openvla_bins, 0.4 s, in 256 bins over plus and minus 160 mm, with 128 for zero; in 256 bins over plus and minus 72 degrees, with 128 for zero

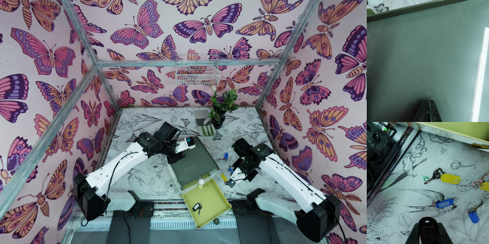R 286 275 769, -3 64 77, -65 -59 47, 21. L -3 167 744, 58 41 71, 23 75 -62, 0. Camera 902, -1 -64 -77

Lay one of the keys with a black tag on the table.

182 122 183 130 157 164 47 128 128 128 128 128 128 0
